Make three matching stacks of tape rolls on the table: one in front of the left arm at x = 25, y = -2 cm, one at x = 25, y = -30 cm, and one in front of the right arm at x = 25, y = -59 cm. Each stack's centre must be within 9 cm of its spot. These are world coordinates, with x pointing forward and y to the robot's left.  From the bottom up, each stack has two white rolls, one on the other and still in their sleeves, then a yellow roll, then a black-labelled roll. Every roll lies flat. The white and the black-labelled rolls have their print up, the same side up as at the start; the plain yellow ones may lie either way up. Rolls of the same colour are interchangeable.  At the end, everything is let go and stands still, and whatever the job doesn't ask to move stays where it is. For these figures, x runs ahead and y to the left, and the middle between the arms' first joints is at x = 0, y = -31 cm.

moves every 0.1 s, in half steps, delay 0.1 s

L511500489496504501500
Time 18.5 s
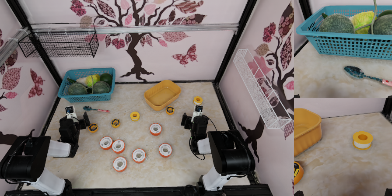C550 R564700382509531595599505489089 L400691380476524594597505523088

L523502477490508503500
L541502458481516505500
L556500445473522508500
L562508437466526508500
L565524430459528509500
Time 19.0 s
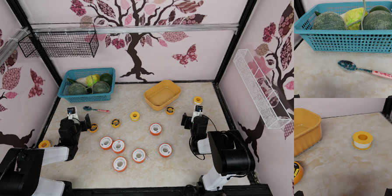C550 R564700382509531595599505489089 L406688375482529594598508516088

L564540426453528511500
L563544421450530513500
L563538424451530512500
L561526425454528513500
L561520428456528511500
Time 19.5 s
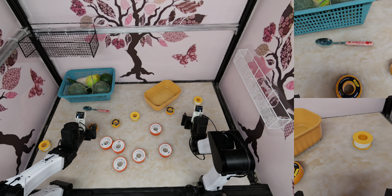C550 R564700382509531595599505489089 L419690362497549587599515495088

L559518426457528513500
L555516425457526513500
L556514422459526512500
L554510423460524510500
L551508423460522510500
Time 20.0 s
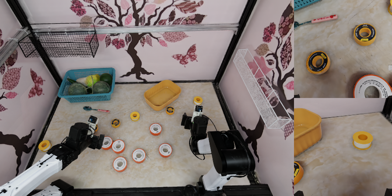C550 R564700382509531595599505489089 L434693350510569572594518470088

L551506423462522509500
L550506424460522510500
L550508424460520510500
L550508424460520510500
L550506424460520510500
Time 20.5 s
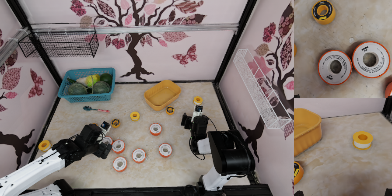C550 R564700382509531595599505489089 L447693337517583553585515450088

L550504424460520510500
L548504425462520509500
L545504430463520508500
L530504444470514508500
L523508455476508505500
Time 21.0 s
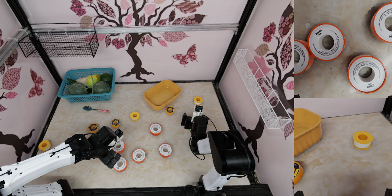C550 R564700382509531595599505489089 L458695325518593531575507434088

L521512461482506503500
L520512467485504504500
L519510473490502503500
L515504481491500502500
L510504487
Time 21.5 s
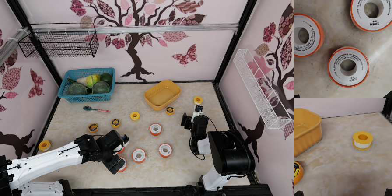C550 R564700382509531595599505489089 L463699319517596521571503429088

L506506495
L506510498
L506514498
L504518495
L500516493
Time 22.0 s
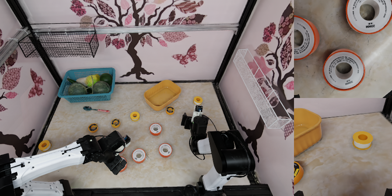C550 R564700382509531595599505489089 L464700319518596521571502430088

L497512492
L495508494
L494508492
L494508492
L493508490
